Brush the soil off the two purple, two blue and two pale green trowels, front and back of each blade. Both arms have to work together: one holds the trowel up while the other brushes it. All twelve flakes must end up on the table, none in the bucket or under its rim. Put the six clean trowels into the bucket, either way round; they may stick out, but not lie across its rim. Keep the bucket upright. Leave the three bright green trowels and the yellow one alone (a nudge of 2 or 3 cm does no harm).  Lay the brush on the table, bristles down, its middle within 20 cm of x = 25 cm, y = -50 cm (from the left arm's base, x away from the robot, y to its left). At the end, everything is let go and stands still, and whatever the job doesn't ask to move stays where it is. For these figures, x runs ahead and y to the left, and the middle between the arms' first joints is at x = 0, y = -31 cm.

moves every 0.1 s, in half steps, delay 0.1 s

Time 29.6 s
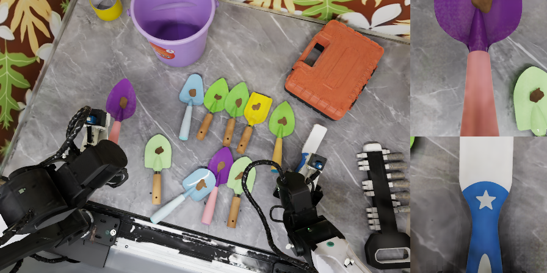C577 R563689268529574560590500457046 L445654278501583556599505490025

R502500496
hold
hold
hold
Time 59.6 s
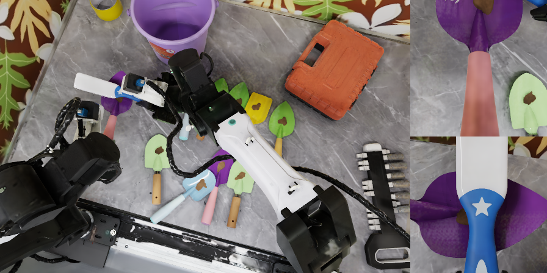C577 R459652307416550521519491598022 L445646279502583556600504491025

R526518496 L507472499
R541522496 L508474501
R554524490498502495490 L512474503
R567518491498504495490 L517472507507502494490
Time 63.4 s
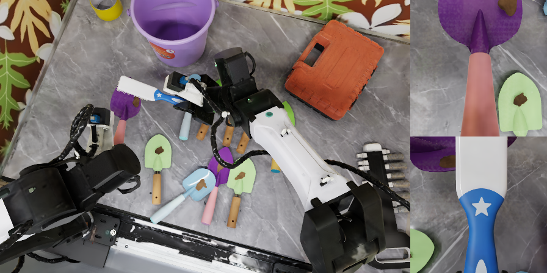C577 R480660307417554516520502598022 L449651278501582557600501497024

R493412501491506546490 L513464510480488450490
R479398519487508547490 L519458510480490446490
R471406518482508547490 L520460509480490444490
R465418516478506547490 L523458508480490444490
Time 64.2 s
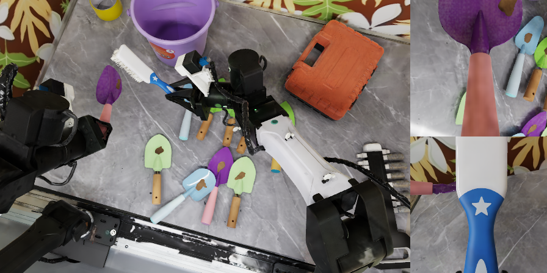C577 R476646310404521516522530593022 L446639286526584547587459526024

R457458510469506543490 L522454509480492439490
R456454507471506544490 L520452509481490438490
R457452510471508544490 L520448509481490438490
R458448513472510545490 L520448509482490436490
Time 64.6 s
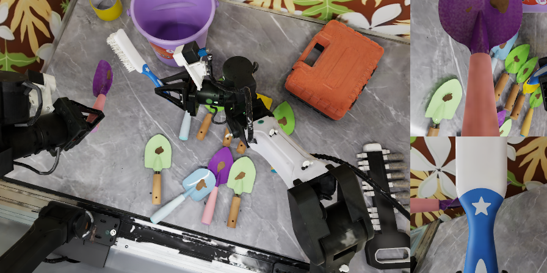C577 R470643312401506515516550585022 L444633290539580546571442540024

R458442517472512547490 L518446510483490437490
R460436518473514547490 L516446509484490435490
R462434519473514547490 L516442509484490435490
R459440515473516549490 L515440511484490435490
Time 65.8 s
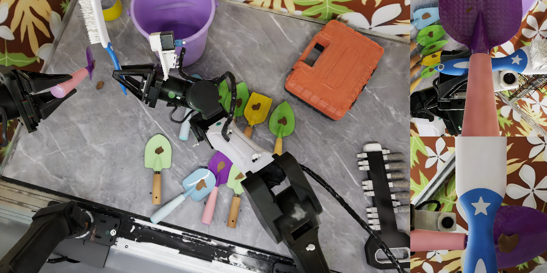C577 R451630315407473524496574567022 L438616301569549552499428569024

R479550472494508504490 L515476495504508480490
R489562459496510505490 L513482495505508483490
R497568451500510506490 L513482495504508484490
R499556456502508505490 L516484494506510485490
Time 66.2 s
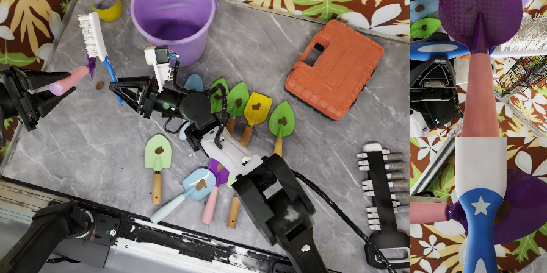C577 R448638311407474526497576565022 L438615301571547553495429570024

R504508486505506504490 L515484491505510487490
R506462516505504504490 L515486491505510489490
R511432531505504504490 L515488491504510491490
R508418538505504504490 L513492490500508494490
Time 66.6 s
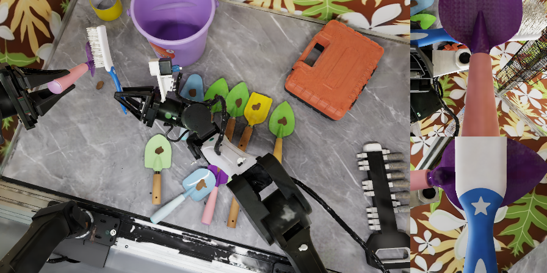C577 R449642310407475528498577564022 L439613301573543553493427568024

R503414534 L508500491497506497490
R487440505 L505504493
R477470482 L502506496
R479502458 L500506500
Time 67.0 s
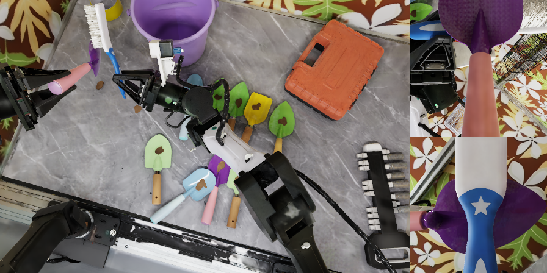C577 R450636316408474529499576565022 L440612300576540551493427568024

R479520441 L499504502
R480538424
R481542416505496504490 L498496504
R510508435508492501490 L499494508508500501490
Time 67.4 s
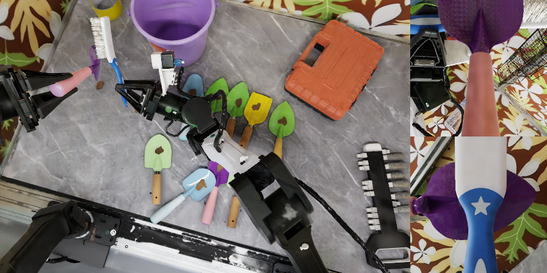C577 R450643312408476532501578562022 L440614300576542550493430571025

R539476458512488498490 L499496513506500500490
R551454476513488499490 L498496514
R557414487517488501490 L497502518
R560394497516492503490 L491506520
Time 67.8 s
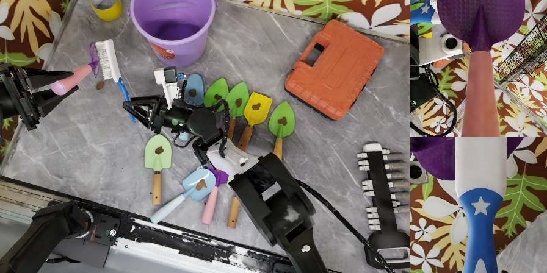C577 R453649306405481525500580560022 L440613301577541549494428569024

R553398498513492501490 L489508521
R543418496509494499490 L489508517499494502490
R532442496503494497490 L489508517499494502490
R525454498 L489508515497494501490
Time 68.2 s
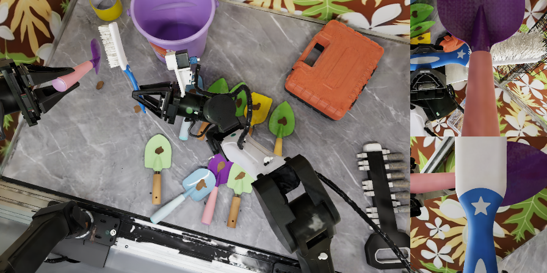C577 R460637307404480519497576565022 L440613302577540549495427568024

R520456498501498498490 L489508515497494501490
R518450499 L490508513497494501490
R520444500504500502490 L490506513497494501490
R519442501506502502490 L490506513497494501490
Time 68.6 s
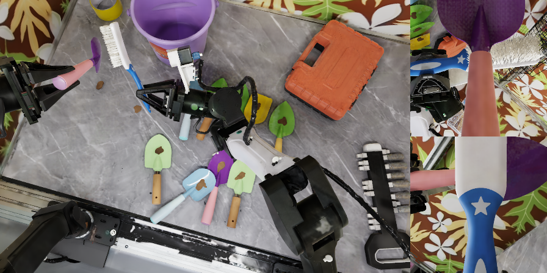C577 R462637307403484516497577563022 L440614303577540549495427568024

R519438501506502502490 L488508512497492501490
R518436503507502503490 L488506512497492501490
R514438502508504506490 L489506511497492501490
R511442500510504507490 L490508509497494503490
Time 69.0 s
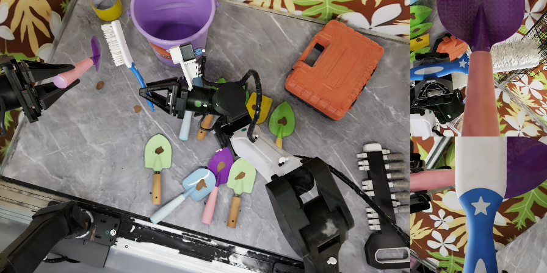C577 R464636308402486514498578562022 L440614304577540549495427568024

R509446499508506506490 L490508509497494503490
R507448499508506506490 L490508509497494503490
R506446500508506508490 L491508507497494503490
R508446501509506508490 L491506507497494503490
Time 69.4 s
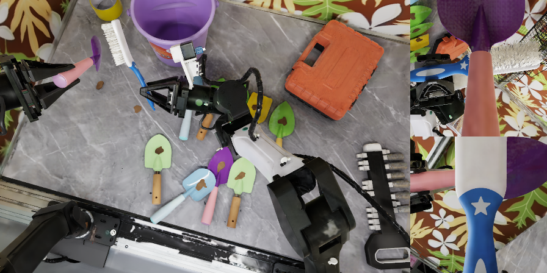C577 R465635308402486513497579562022 L440614304577540549494427568024

R506450500510506507490 L491506505499494502490
R506466502507506505490 L494504504
R505484504503506503490 L497504503
R502500505 L498504499
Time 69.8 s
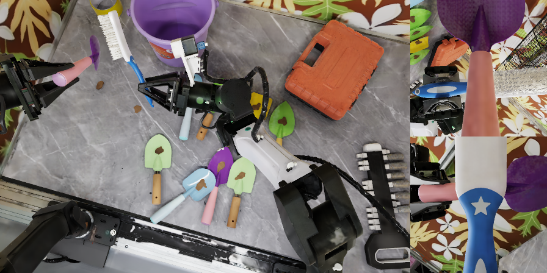C577 R465628307402483514496576565022 L440614305576541550494427568024

R500506504 L499504497
R499508502
R500508500
R500508500
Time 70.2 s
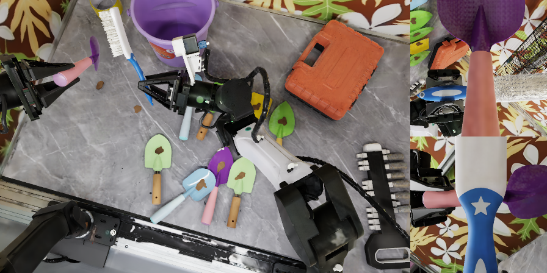C577 R466627308403482516497576565022 L439615305576541550493428569024

R498508499
R500508500
R498510499
R498508499
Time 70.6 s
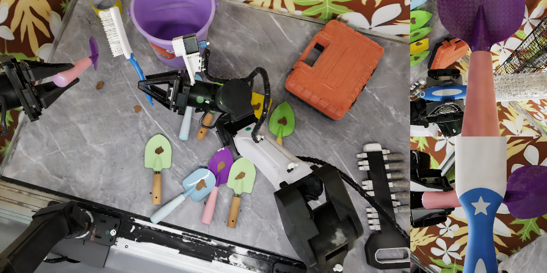C577 R466627308403482516497576565022 L439615305576541551493427568024

R500508500
R500508500
R500508500
R500508500
R498508499
R500508500
R500508500
R500508500
R521520502505506487490 L509480519493498497490
R543532505512512472490 L521458537485496494490
R541524506511510474490 L519458538487496495490
R550504506519512471490 L524450545488496493490
R551496502525512467490 L526452552482494490490
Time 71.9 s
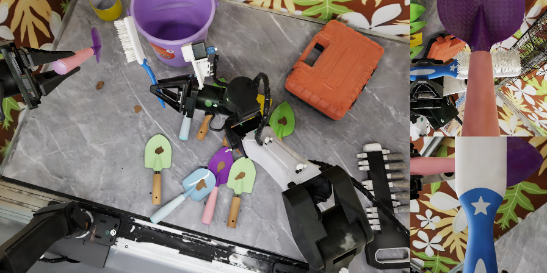C577 R471635310403493521509574566022 L442610309577541550491431571024

R541498496519510471490 L523460544486496492490
R543508496518510467490 L526460552487498490490
R551520502520514463490 L529460554483498489490
R545520502513512469490 L527466548487500490490
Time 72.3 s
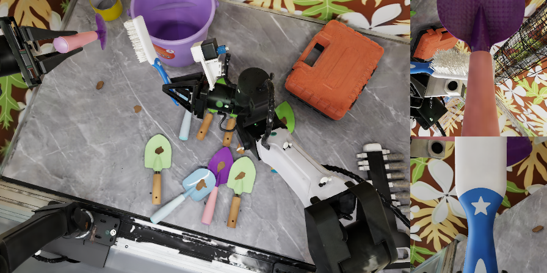C577 R478636310404504526523565573022 L445604316578541547487436576024

R550520504516514468490 L532468553485500489490
R555522504518516462490 L535468556483502489490
R544514499515512469490 L532472548487502490490
R552514500517512466490 L536480554485502489490
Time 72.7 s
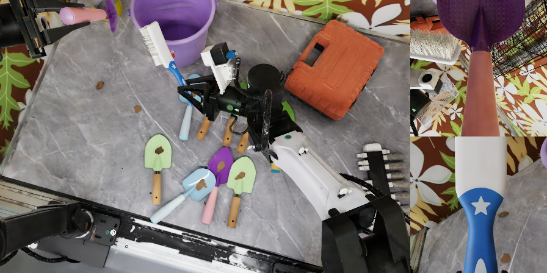C577 R486642312408518535539554575022 L450598325581539544485441580024

R558516501518514462490 L539488558481504488490
R546514498513512469490 L535486550487504490490
R553514498516514468490 L539498556484504491490
R556518500517514464490 L543504557480506491490
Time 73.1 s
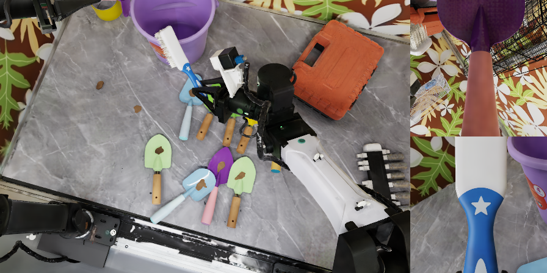C577 R493646313415529543552541575022 L454597333583538540483448584024

R546512498514510471490 L538500549485506494490
R553510503516514468490 L538520549482506497490
R558512503520514463490 L540536545477504497490
R546506498515512469490 L535528536481504499490
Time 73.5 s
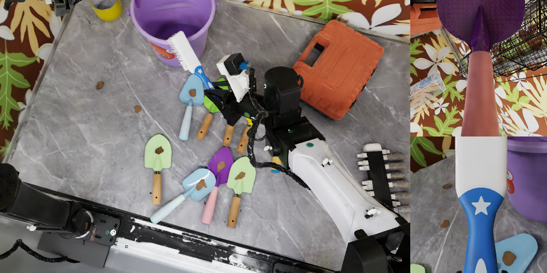C577 R501650314423539551562526574022 L459598342585538536484454587024

R554506501518512468490 L536546539478502501490
R559510503519516465490 L532556542476502505490
R549506501516512472490 L527546533482500506490
R530496500510508481490 L527562533479500509490
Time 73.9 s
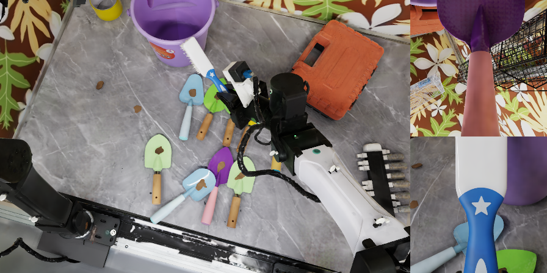C577 R509655314434547559570509571022 L464603349586541532485460591024

R513484501508502492490 L526572531477498512490
R505478498 L521558526483498510490
R502478494 L521572526479498513490
R502478494 L520580526479498515490
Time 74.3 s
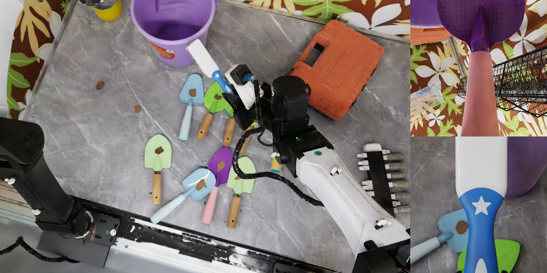C577 R512656315438549561572503570022 L467611354584546529487467593024

R502480496 L517566522484498513490
R502488496 L517580520482498516490
R499498497 L517586520481498518490
L516570518485498515490
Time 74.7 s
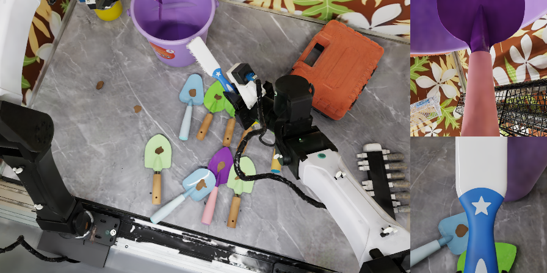C577 R512654315438548562572502570022 L468620358581553526487473595024

L517582516483498519490
L515588515481498520490
L512570512486498518490
L511574509484498517490
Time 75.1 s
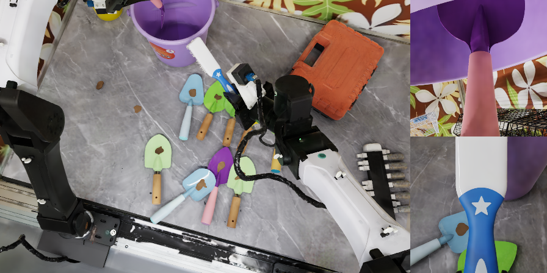C577 R512654314438548562572502570022 L470630361577560524487477597024

L508576506483498519490
L508568506486498518490
L510564502487498516490
L508548497488500512518
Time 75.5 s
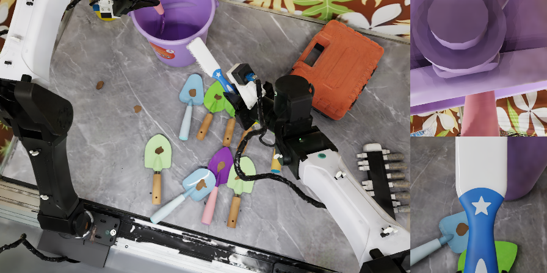C577 R512654314438548562572502570022 L470638363572566522487481597024

L509534495490500509518
L507530494491502507516
L508530492491502507500
L508532492491502507500
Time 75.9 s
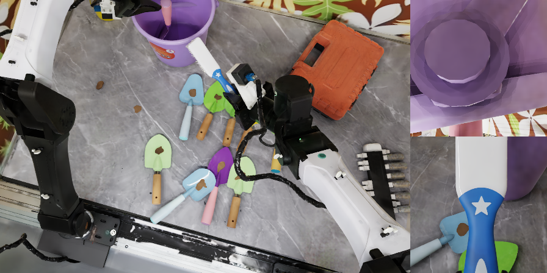C577 R512654314438548562571502570022 L471639364571567522487481597041

L506532492491500507500
L505510483502506516506
L500482474515512526506
L498464464525518532500
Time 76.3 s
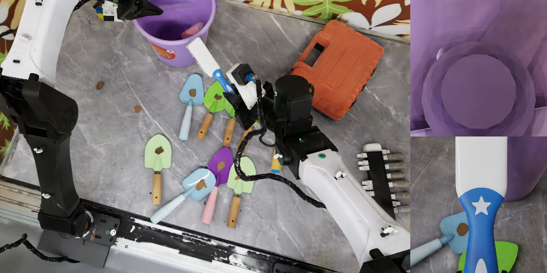C577 R512654314438548562571502570022 L471642362568570520490482598044

L495450461533522536500
L492446451536524539500
L492438447538526538500
L492444442537528540500
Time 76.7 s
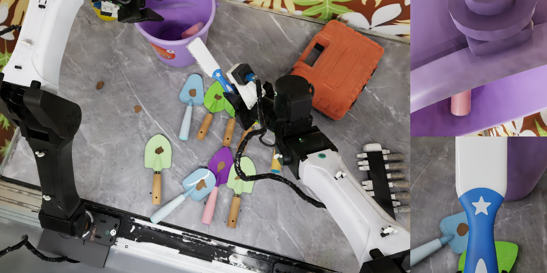C577 R512654314438548562571502570022 L473640357558579521505470595046

L494456443537530540500
L494472443536532539500
L493482445536532539500
L495482450538534538500
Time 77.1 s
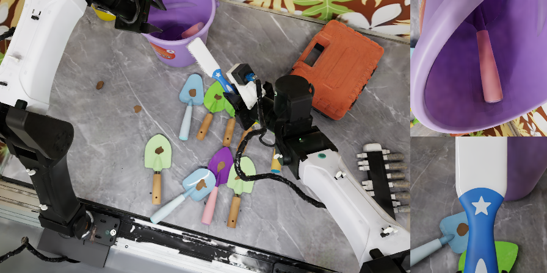C577 R512654314438548562571502570022 L474637347546586523528461588046

L498482454541534537500
L500486454541534537500
L500490454542536535500
L502496455540536534500
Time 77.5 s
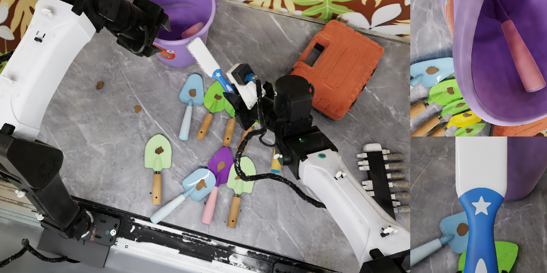C577 R512654314438548562571502570022 L475640336535590525551459575046

L501500457540536534500
L503504458540534534500
L503508456540534534500
L503512458541534532500
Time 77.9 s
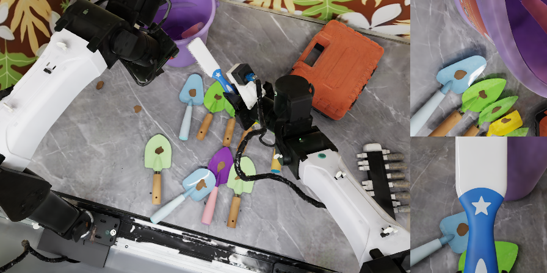C577 R512654314438548562571502570022 L477645325524593529573463558046

L504514460541534532500
L503516462541534531500
L505516463541534531500
L505520463542534529500
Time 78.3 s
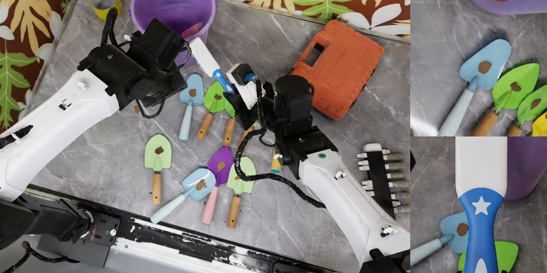C577 R512654314438548562571502570022 L479653314515592536589472536046

L506522466543534527500
L507524468544534525500
L509524469546532526500
L507504490537522516500
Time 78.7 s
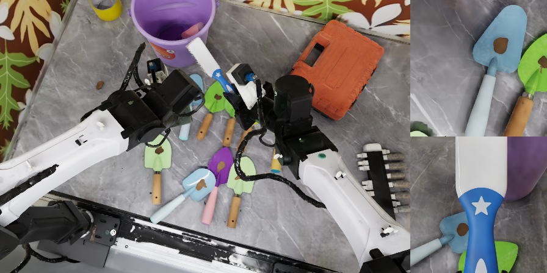C577 R512654314438548562571502570022 L480663303509589544598484513046

L506498496537518511500
L506496500535516508500
L501502492535516510500
L505496493527514507500
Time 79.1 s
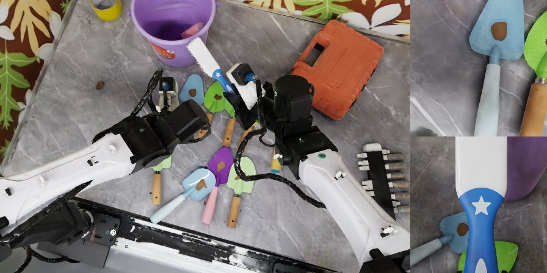C577 R512654314438548562571502570022 L481668298507585553600494498046

L504488502525510502500
L502486505526508500500
L502488501523508501500
L502490501522506500500
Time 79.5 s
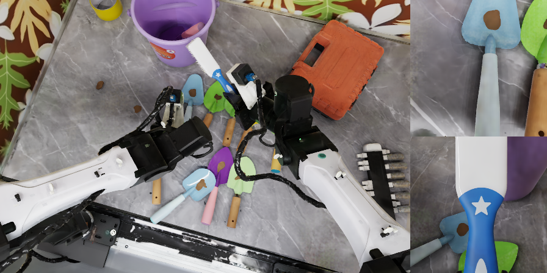C577 R512654314438548562571502570022 L482672295507581558599499489046

L501488503520504500500
L500488504520504500500
L499490502519504501500
L499490502517504501500
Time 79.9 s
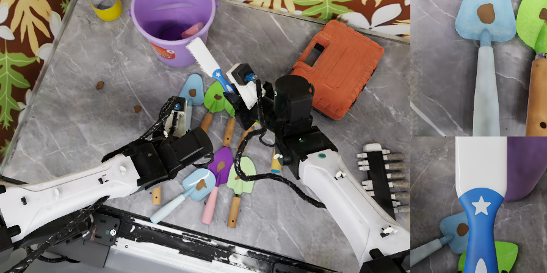C577 R512654314438548562571502570022 L482674293508579561599503484046

L498486506516502498500
L496484509514500497500
L497482512512498497500
L498480510510498496500
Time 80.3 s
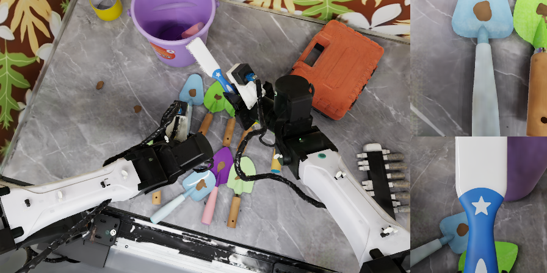C577 R512654314438548562571502570022 L483675292508577563598505482046

L496480509510498496500
L496480509510498496500
L497482507509498495500
L500488506506498496500
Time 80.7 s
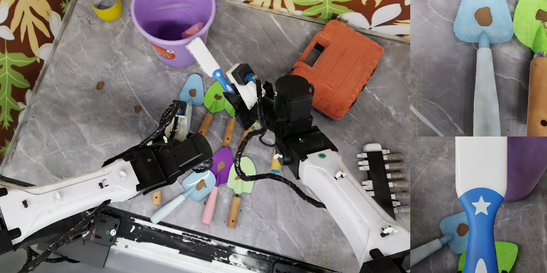C577 R512654314438548562571502570022 L482673293508575565598504482046

L500494504
hold
hold
hold
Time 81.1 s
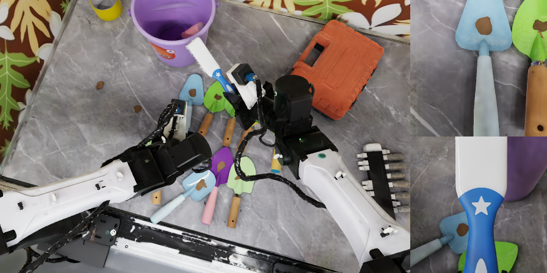C577 R512654314438548562571502570022 L483672294509574567598503483046

L504520502
L510538507
L511554511
L510562513
L508550512
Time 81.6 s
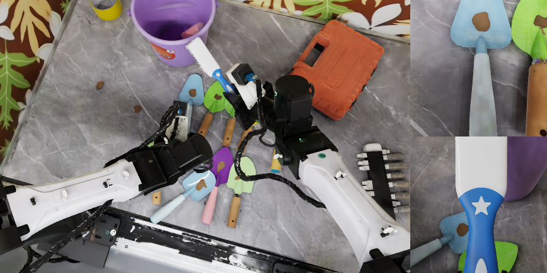C577 R512654314438548562571502570022 L483677294509574567598503483046

L510538513
L507532514
L503534512
L501534509
